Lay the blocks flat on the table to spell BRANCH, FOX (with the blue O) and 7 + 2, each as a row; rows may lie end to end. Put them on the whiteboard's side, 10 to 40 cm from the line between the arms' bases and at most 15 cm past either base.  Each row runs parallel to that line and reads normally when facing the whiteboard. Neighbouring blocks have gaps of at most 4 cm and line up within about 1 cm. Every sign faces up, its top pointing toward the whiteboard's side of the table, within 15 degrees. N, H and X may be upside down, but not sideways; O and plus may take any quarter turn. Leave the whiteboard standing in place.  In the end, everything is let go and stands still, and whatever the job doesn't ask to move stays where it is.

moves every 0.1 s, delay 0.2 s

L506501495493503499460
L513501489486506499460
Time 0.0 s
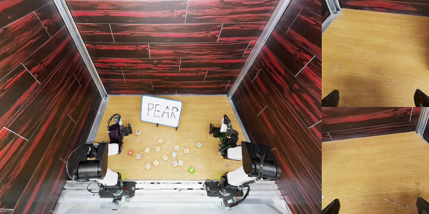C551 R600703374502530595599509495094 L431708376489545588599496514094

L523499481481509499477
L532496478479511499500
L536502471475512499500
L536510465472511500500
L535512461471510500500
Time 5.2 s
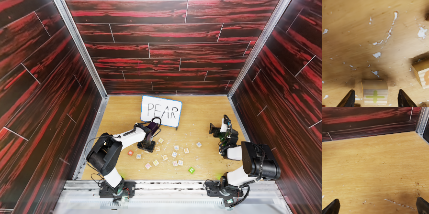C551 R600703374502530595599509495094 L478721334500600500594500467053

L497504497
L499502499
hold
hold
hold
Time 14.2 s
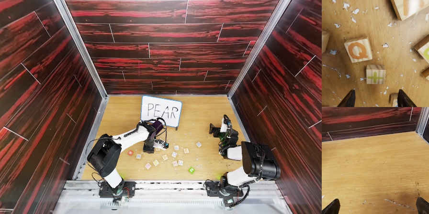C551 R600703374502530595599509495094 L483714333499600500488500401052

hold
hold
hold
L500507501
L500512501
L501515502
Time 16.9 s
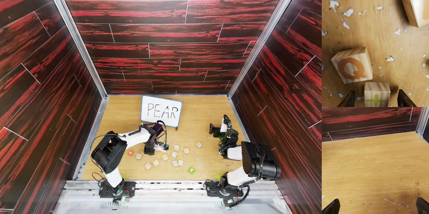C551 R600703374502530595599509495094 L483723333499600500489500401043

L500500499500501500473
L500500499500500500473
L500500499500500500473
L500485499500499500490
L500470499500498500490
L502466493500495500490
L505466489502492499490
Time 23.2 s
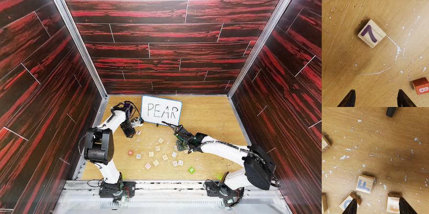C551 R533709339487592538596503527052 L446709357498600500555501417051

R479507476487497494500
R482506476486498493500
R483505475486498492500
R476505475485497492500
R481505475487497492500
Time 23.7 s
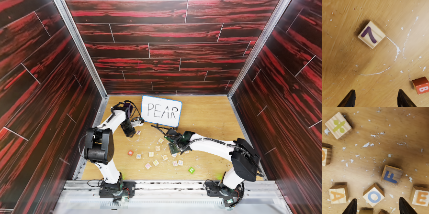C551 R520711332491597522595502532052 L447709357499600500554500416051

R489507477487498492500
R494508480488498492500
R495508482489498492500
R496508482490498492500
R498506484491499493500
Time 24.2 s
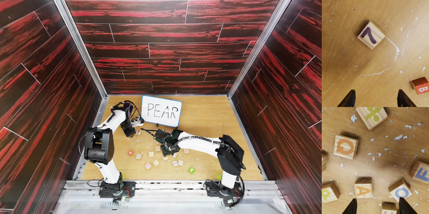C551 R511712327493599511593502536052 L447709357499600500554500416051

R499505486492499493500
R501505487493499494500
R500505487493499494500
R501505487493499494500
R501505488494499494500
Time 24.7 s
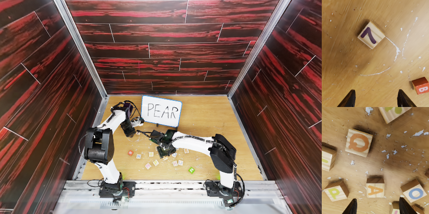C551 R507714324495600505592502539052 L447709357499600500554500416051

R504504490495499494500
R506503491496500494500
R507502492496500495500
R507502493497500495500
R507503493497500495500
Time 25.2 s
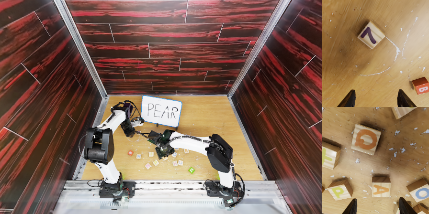C551 R505714323497600502592502540052 L447709357499600500554500416051

R507503493497500495500
R506502494497500496500
R504501496498500497500
R503500498
hold
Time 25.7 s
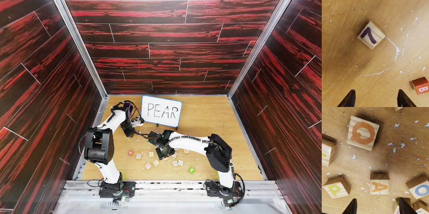C551 R506715321500600499592500540052 L447709357499600500554500416051

hold
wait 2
R500507501
R499512501
R500516502
R501518501
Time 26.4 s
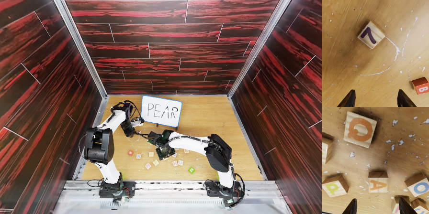C551 R507715321501600499592499540052 L447709357499600500554500416051

R501517501
R500515502
R500514503
R501514502
R502513502
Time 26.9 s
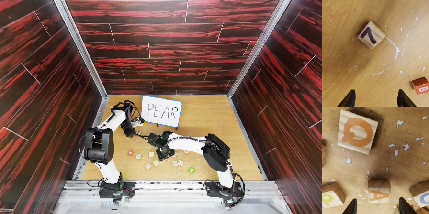C551 R507719321502600499592499540052 L447709357499600500554500416051

R501511502
R501508502
R501506502
R502505502
R503505501
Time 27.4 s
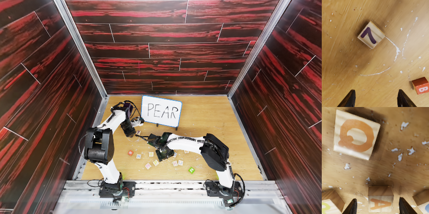C551 R506722321501600499592499540052 L447709357499600500554500416051

R503505501
R503504501
R501502501
hold
hold
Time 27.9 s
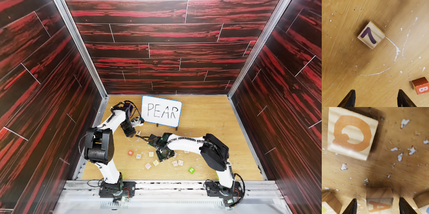C551 R507723321501600499592499540052 L447709357499600500554500416051

hold
hold
R501500500500499500460
R501500500500499500460
R500500500500500500466
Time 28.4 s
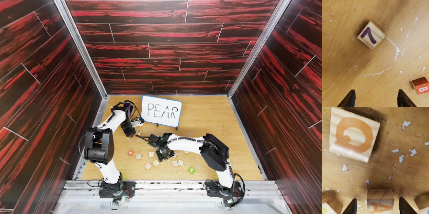C551 R507723321501600499592500540043 L447709357499600500554500416051

R500500500500500500472
R500500500500500500472
R500500501500500500472
R500481500500496500490
R500463500500492500490
R505457501500485501490
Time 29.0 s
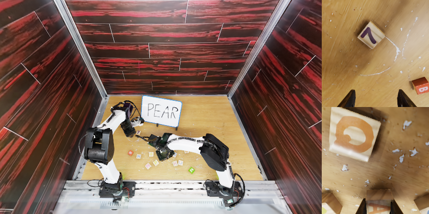C551 R507723321501600499591500541028 L447709357499600500554500416051

R508456501501480502490
R525463500501476502490
R537470500501475501490
R533479499501481500490
R535486499500480500490
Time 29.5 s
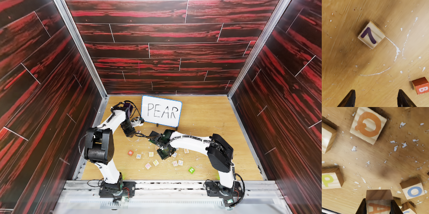C551 R512713321501600499580500560028 L447709357499600500554500416052

R535491500501477501490
R530493500501482501490
R529491503502480503490
R529492504503478504490
R525494502502481504490
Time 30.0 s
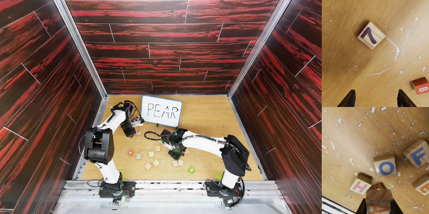C551 R526712320504600497566500575028 L447709357499600500554500416052

R528494503502480504490
R529495504503477504490
R524495503503481503490
R528494503503480503490
R530495504503477503490
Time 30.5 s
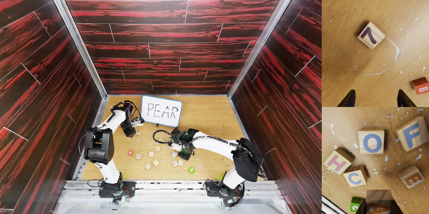C551 R540713320503600497546501589028 L447709357499600500554500416052

R527496503502482502490
R528498502502479502490
R527501502502478502490
R526502501502481502490
R520505502502479502490
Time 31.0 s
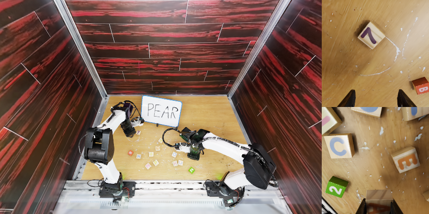C551 R551714320503600498528501596028 L447709357499600500554500416052

R513507504503477503490
R509507503503480502490
R504506504503486503490
R498505505504492503490
R498506505503496503490
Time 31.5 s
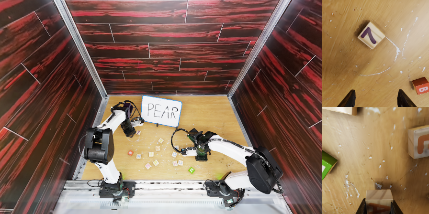C551 R559718319503600497506503600028 L447709357499600500554500416052

R498506504503498502490
R498506504502499502490
R498507503
R499508503
R499506502
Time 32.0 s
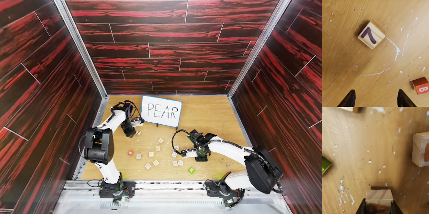C551 R559721320501600499500501600028 L447709357499600500554500416052

R499502502
R498500502
R499499502
hold
hold
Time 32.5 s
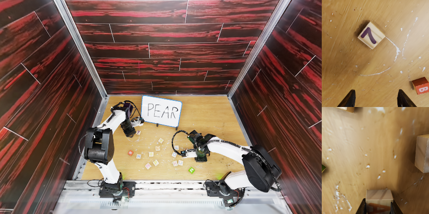C551 R559723320501600500500500600028 L447709357499600500554500416052

hold
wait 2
R499499500500500500514
R499499500500500500513
R499499499500500500512
hold
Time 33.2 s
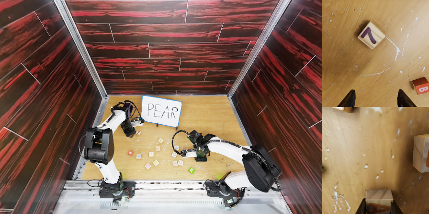C551 R559723321501600500500500600040 L447709357499600500554500416052

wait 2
R499484500500498500500
R500469500500497500500
R489464498501494500506
R480467495501492501506
R471480487499491499500
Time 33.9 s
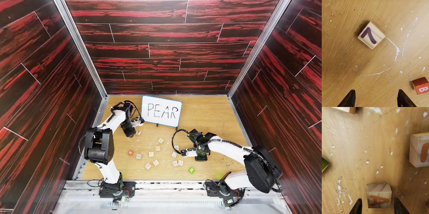C551 R558719321501600500499500600041 L447709357499600500554500416052

R466489485498493498500
R461493486498495498500
R474496491
R473497493499500499500
R471498492500500499500
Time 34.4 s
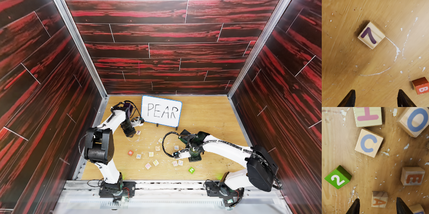C551 R545712318500600501485499599045 L447709357499600500554500416052

R464499491500498499500
R469500492
R476502496500500500500
R481503497500500500500
R481504497
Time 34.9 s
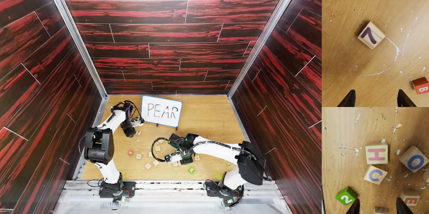C551 R533712314501600500480500598045 L447709357499600500554500416052

R481504498501499501500
R482503499
R484502500
R484502500501500501500
R485502500
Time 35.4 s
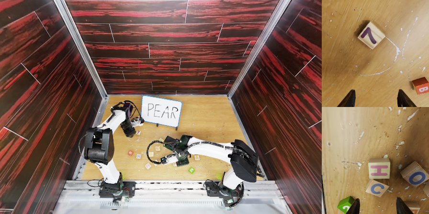C551 R528714313502600499478501598045 L447709357499600500554500416052

R485502500501499501500
R488502500
R490500501
R492500501
R493500502
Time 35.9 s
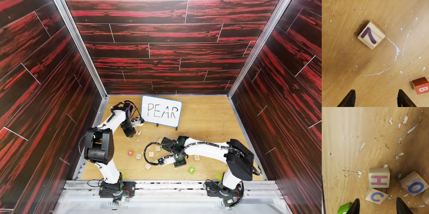C551 R525715312502600499477502597045 L447709357499600500554500416052

R493500501
R493500501
R494500501
R497500502
hold
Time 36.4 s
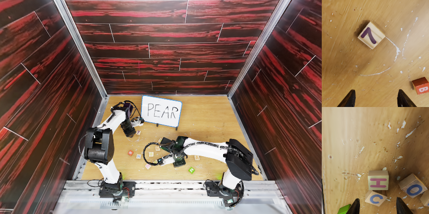C551 R524715312502600499477501597045 L447709357499600500554500416052

hold
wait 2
R500507500
R499512500
R500516500
R502517498
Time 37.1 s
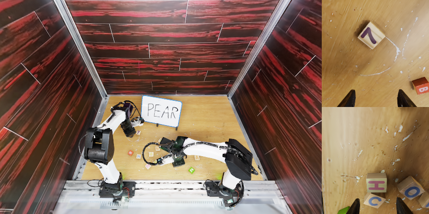C551 R523715312501600500477500597045 L447709357499600500554500416052

R504516497
R504515497
R504514497
R504514497
R505513497
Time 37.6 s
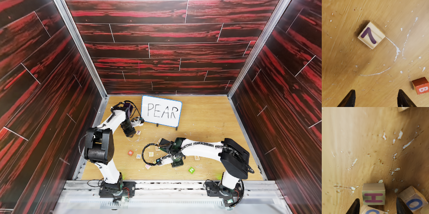C551 R521720313500600500478499597045 L447709357499600500554500416052

R505510497
R506508496
R506506496
R506506496
R507505496
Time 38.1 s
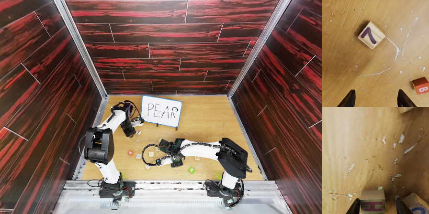C551 R521722313499600501478499597045 L447709357499600500554500416052

R507505496
R506504496
R504503498
R502501499
hold
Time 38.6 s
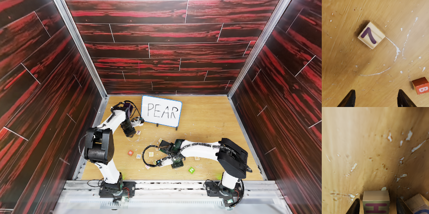C551 R522723312501600500477500597045 L447709357499600500554500416052

hold
hold
R501500500500500500460
R501500500500500500460
R500500500500500500471
R500500500500500500471
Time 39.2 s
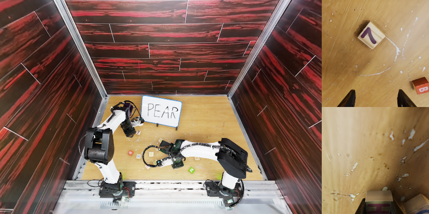C551 R522723312501600500477500597029 L447709357499600500554500416052

R500500500500500500471
R501484500
R500467500500501500490
R509461501500503500490
R516459504501505502490
R531469504501505502490
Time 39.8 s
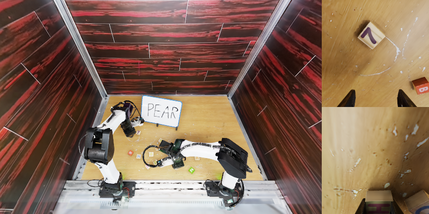C551 R523719312503600499478501597029 L447709357499600500554500416052

R543480506500505501490
R549489505500504499490
R548492505500502499490
R545491506500501500490
R543492506500501501490
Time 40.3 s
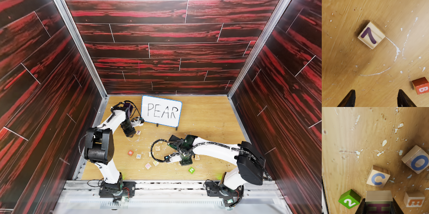C551 R536713313502600500485500599029 L447709357499600500554500416052

R544493506
R544494505500499501490
R543494504500499501490
R544495504
R544496503500498501490
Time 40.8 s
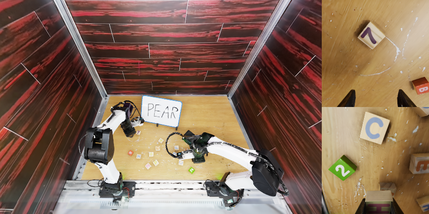C551 R553712316501600500492500600029 L447709357499600500554500416052

R544497502500498500490
R543498502500497500490
R543499502500497501490
R543500502500497501490
R542501502500496501490
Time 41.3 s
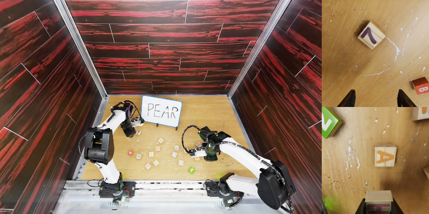C551 R571712319501600500498500600029 L447709357499600500554500416052

R541501502500495501490
R539502502500495501490
R525500502501494501490
R518505503501494501490
R515509503501495501490
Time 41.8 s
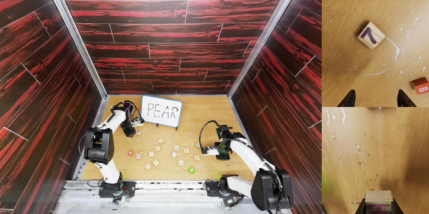C551 R591713320502600499504501600029 L447709357499600500554500416052

R517512503
R512508503
R506508505502497501490
R502509504502497501490
R500510502
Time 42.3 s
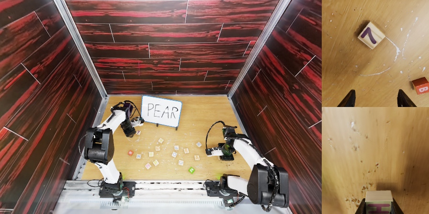C551 R596717320502600499502501600029 L447709357499600500554500416052

R500509502
R500508504
R501508504
R500508503
R500505503
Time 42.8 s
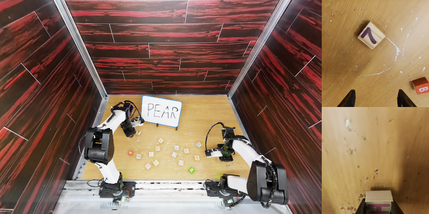C551 R596722320502600498501502600029 L447709357499600500554500416052

R500502503
R500500503
hold
hold
hold
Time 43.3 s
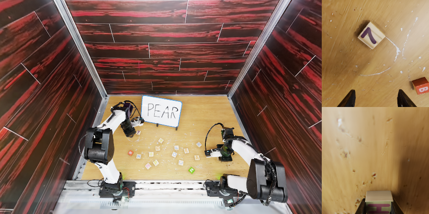C551 R596723321502600499501501600029 L447709357499600500554500416052

hold
hold
hold
hold
hold
